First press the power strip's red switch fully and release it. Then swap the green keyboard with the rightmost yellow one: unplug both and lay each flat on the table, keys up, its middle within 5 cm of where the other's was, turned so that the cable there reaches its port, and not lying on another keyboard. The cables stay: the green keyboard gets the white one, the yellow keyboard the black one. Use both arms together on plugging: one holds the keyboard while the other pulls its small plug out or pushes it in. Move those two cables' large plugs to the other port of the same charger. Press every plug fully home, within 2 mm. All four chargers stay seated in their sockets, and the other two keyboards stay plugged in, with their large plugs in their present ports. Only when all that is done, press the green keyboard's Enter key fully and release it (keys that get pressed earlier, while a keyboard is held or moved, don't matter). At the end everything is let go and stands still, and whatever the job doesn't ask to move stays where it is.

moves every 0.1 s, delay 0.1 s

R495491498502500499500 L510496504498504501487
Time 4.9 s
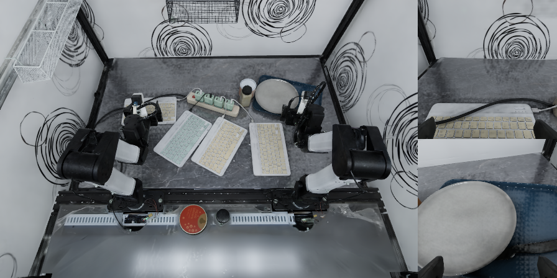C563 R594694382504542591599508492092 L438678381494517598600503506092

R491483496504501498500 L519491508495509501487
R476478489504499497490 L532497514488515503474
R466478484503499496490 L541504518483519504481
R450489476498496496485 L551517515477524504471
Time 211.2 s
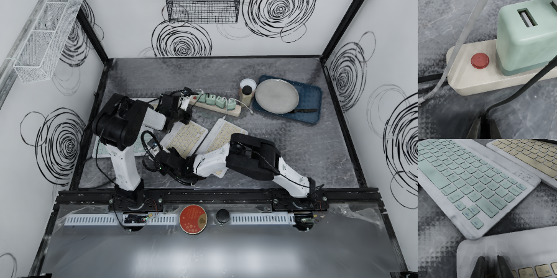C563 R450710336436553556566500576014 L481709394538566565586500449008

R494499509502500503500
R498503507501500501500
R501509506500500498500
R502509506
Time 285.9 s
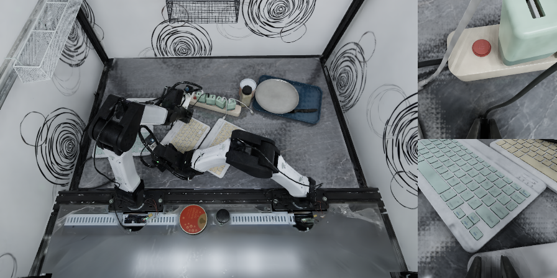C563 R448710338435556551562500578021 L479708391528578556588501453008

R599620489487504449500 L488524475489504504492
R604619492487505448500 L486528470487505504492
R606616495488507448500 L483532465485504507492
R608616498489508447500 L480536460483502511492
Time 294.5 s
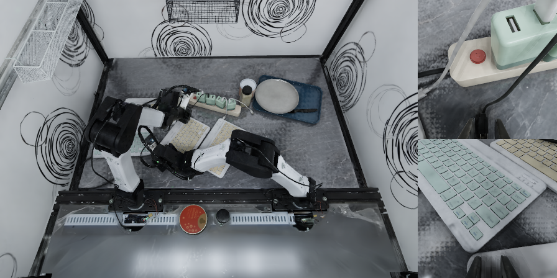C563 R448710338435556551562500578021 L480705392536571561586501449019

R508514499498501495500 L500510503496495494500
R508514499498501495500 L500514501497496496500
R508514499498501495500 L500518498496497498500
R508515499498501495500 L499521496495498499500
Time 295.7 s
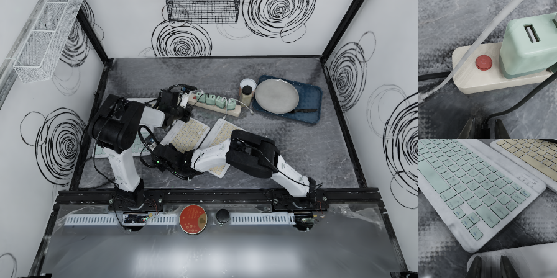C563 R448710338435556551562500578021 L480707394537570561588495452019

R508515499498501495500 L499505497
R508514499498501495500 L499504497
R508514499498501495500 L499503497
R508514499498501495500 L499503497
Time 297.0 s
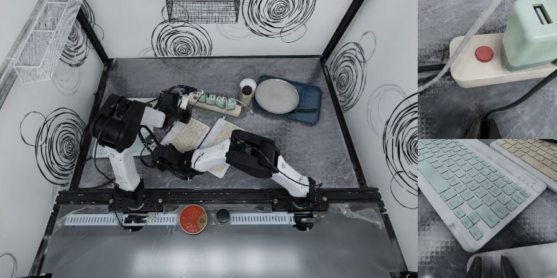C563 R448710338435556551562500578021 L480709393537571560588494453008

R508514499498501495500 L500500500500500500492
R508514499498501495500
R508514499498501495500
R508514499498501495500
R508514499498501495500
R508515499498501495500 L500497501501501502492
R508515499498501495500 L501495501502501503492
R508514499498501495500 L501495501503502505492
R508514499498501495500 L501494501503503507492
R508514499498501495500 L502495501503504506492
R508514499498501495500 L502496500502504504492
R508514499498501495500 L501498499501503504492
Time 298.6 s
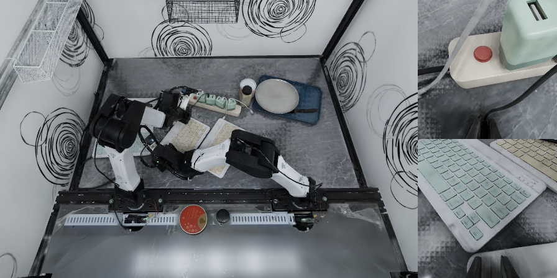C563 R448710338435556551562500578021 L480709393536571560587498450008

R508514499498501495500 L501499498500502503492
R508514499498501495500
R508514499498501495500
R508514499498501495500
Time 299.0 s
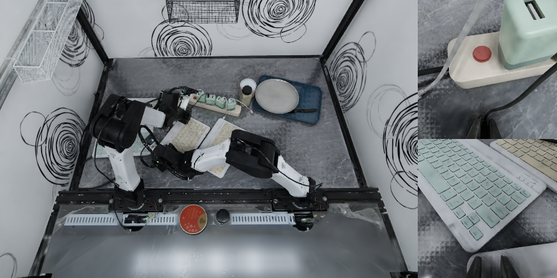C563 R448710338435556551562500578021 L480709393536571560586499449008

R508514499498501495500
R508514499498501495500
R508514499498501495500
R508515499498501495500
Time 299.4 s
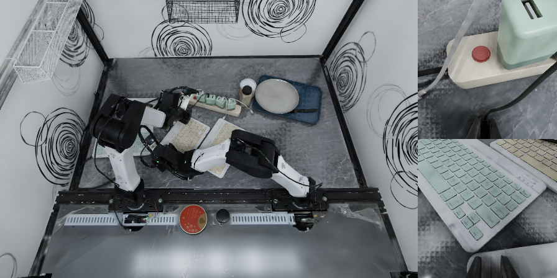C563 R448710338435556551562500578021 L480709393535572560586501449008

R508514499498501495500
R508515499498501495500
R508515499498501495500
R508514499498501495500
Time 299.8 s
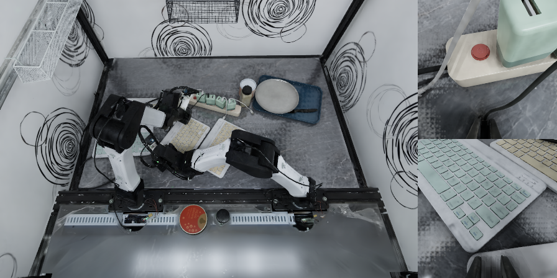C563 R448710338435556551562500578021 L480709393535572560586501449008

R512523497497500492500 L502500500
R516531496497500489500 L503500498
R524545493495499484500 L503500498
R533558490493499479500 L504500497
R539566489492499476500 L502501497499500500492
R545574487492499472500 L500501496
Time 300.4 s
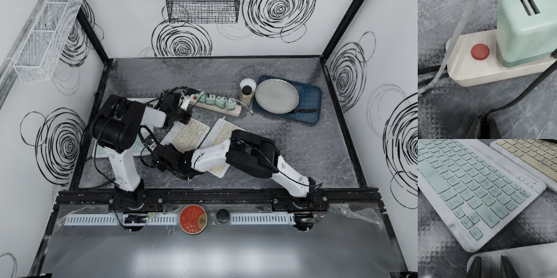C563 R448710338435556551562500578021 L480709393534572560586502449008

R545574488492500472500 L498503496
R544572489492500473500 L496504497498500499492
R545572490492500473500 L496504496
R546573490492500472500 L498505494
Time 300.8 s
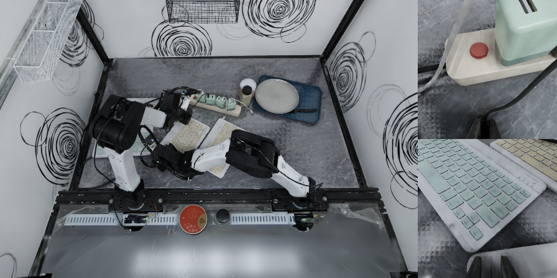C563 R448710338435556551562500578021 L480709392534573560586502449008

R545571491492500473500 L500506492497500500492
R546571491492501472500 L501507490497500500492
R546571492493501472500 L498508490497500501492
R547572493493501472500 L495509490497500502492
R548573493493501472500 L493511490497500503492
R548572494493501472500 L491512489496499504492
R548572495493502472500 L492514487495499502492
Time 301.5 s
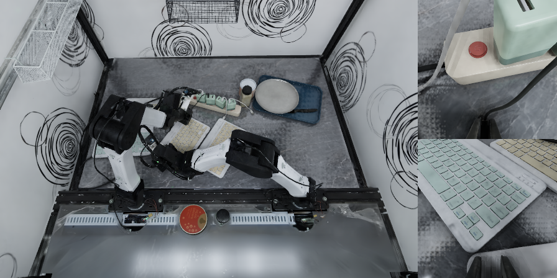C563 R448710338435556551562500578021 L480709392534573560586502449008

R548572495493502472500 L493515485493499501492
R548572495493502472500 L493515485492499499492
R548572496493502472500 L493515485491499497492
R548572495493502472500 L493515484492500499492
R548571495493502472500 L493515484493500501492
R546571491492500472500 L497507492497500500492
R543571487492499473500 L501500499501500499492
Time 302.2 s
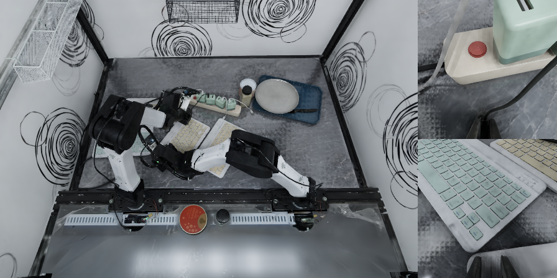C563 R448710338435556551562500578021 L480709392534573559586502449008

R531553491494499480500
R519536495496500487500
R513524498498501491500 L499501499
R507513500499501495500 L499501499
R507514499499501495500 L499501499
R508515499499500495500 L499501499
R508515499499500495500 L499501499
R508515499498500495500 L499501498
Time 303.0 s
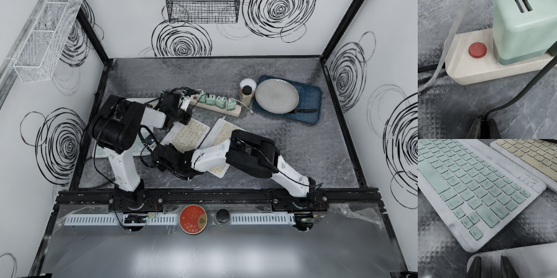C563 R448710338435556551562500578021 L480709392535572560586502449008

R508515499498500495500 L499501498
R508515499499500495500
R508515499499500495500
R508515499498500495500
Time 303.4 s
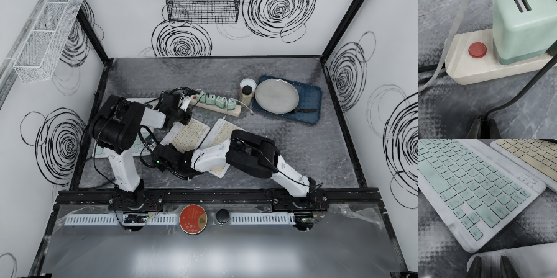C563 R448710338435556551562500578021 L480709392535572560586502449008

R508515499498500495500
R507515499499500495500
R508515499499500495500
R508515499498500495500
R508515499498500495500
R521537495496500486500 L499504497498500501492
R534559492494499478500 L497506495497500501492
R552579490491500469500 L495509492496499502492
R570599489489501461500 L494513489494499503492
R587613488488502453500 L492516486492499505492
R602625487487503447500 L490519483490499507492
R604623491488504447500 L488522480489499510492
R605616495489505447500 L486526478488499513492
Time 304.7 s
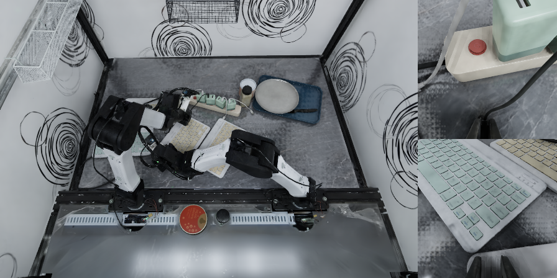C563 R448710338435556551562500578021 L479709391534572560586501449008

R608616498490507447500 L484529475487499513492
R611616502490508446500 L481531472486499513492
R613616504491509445500 L481534469485499508492
R615616506491510445500 L480536466484498505492
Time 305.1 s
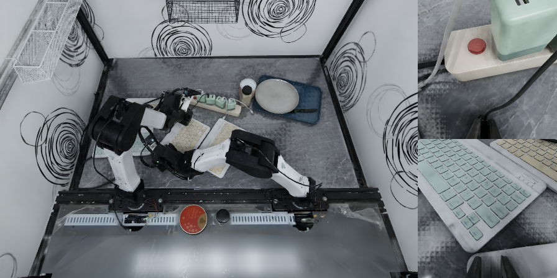C563 R448710338435557551562500578022 L479709391532573560586504449008

R617615509492511444500 L481539462482499502492
R619615512493512444500 L480542459478498501492
R621615514493513443500 L479543458475498501492
R623615516494513443500 L478545455472497503492
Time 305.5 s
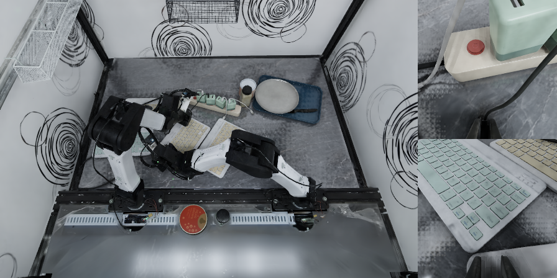C563 R448710338435557551562500578022 L480708391536571561586501448008

R624614518494514442500 L475548451470497508492
R626615519495515442500 L472551446467496512492
R626614520495515442500 L471553444468496515492
R627614521495515442500 L469554443470497517492
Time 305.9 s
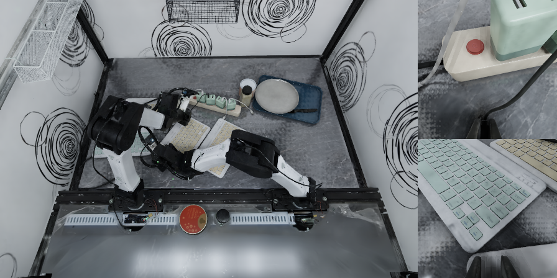C563 R448710338435557551562500578022 L480708391537572559585499448008

R627614521495515442500 L470553444472497515492
R627614520495515442500 L471552446474497514492
R616615507492510444500 L478541460481498511492
R605616493489505447500 L485530473487498508492
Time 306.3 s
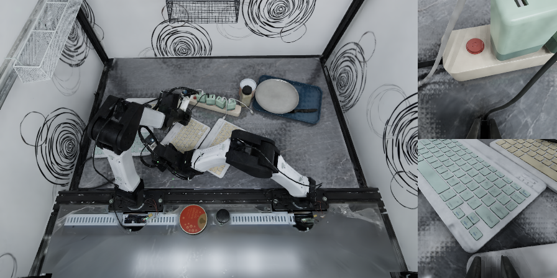C563 R448710338435557551562500578022 L480709391536573558585499448008

R585605485488501455500 L493513489495499504492
R566594477487497462500 L501496505503499500492
R544565485491498473500 L500499503
R523537494496499485500 L499499503
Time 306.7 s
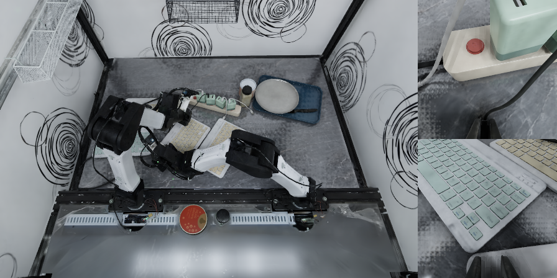C563 R448710338435557551562500578022 L480709391536572559585500448008

R515527497498500490500 L498500502
R506511500499500495500 L498500502
R507514499499500495500 L498500502
R508515499499500495500 L497500503
R508515499499500494500 L498500502
R508515499499500494500 L498500502
R508515498499500494500 L499500502
R508515499499500494500 L498500502
R508515499499500494500 L499500502
R508515499499500494500
R508515498499500494500
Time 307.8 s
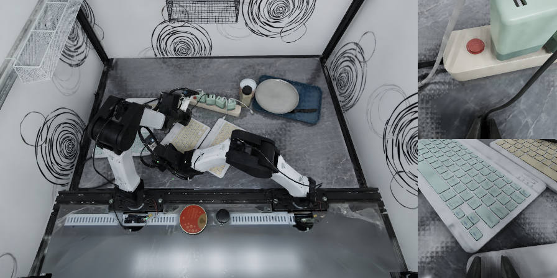C563 R448710338435556551562500578022 L480709391535572560586501448008

R508515499499500494500
R508515499499500494500
R508515499499500494500
R508515498499500494500
R528546494495500483500 L498506496498500501492
R548576490492500471500 L495511491495499502492
R574599492490502460500 L491518483491499504492
R600621494488505448500 L487524476487499505492
R607621501490508446500 L482532467483498509492
R616622507491510443500 L478539459479498513492
R620615513493512443500 L475545450474498512492
R625615519494515442500 L472551442468497510492
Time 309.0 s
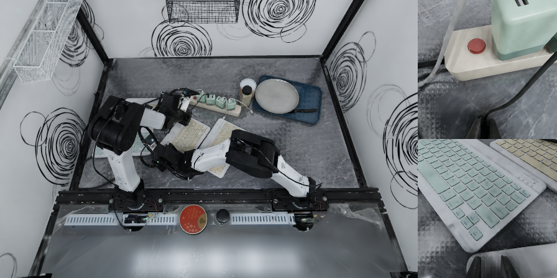C563 R448710338435556551562500578022 L480709391534572560586502449008

R627614521495516442500 L470553440469498511492
R629614523495516441500 L469554438470498512492
R629614523495516441500 L470554439470498512492
R629614523495516441500 L470552440471498512492
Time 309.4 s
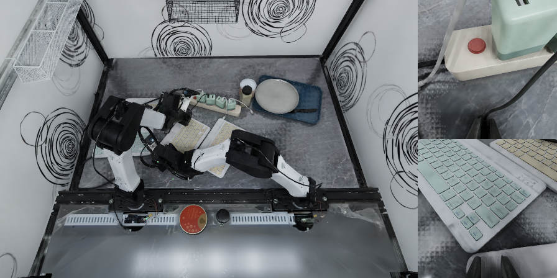C563 R448710338435556551562500578022 L479709391534572560586502449008

R617615508492511444500 L477541455477498509492
R605616493488505447500 L485531470484499506492
R585605485488501455500 L493514486492500502492
R566594477487497462500 L501499501500501499492
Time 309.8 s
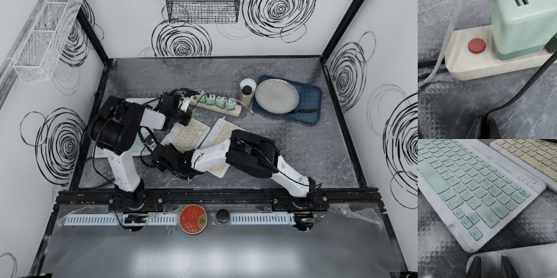C563 R448710338435556551562500578022 L479709391534572560586502449008

R544565485491498473500
R523537494496500485500
R515527497497500490500
R507512500499501495500
R508514499499500495500
R508515499499500494500
R508515499499500494500
R508515499499500494500
R508515499499500494500
R508515499499500495500
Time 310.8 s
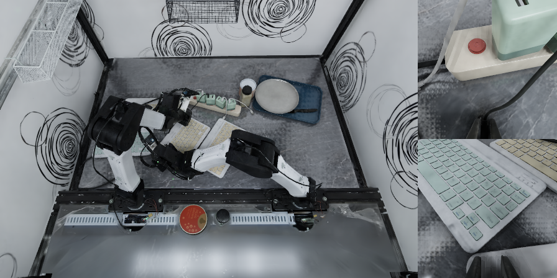C563 R448710338435556551562500578022 L479708391535572560586501449008

R508515499499500494500
R508515499499500494500
R508515499499500494500
R508515499499500494500
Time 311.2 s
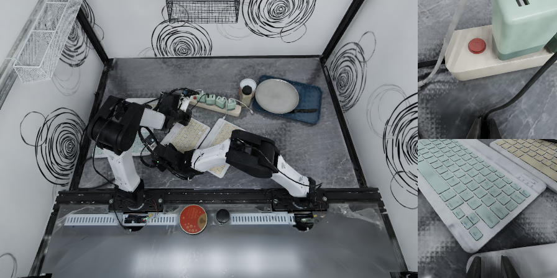C563 R448710338435556551562500578022 L479709391535572560586501449008

R508515499499500494500
R508515499499500494500
R508515499499500494500
R508515499499500494500 L500500500500500500514
R508515499499500494500 L500500500500500500513
R508515499499500494500 L500500500500500500511
R508515499499500494500
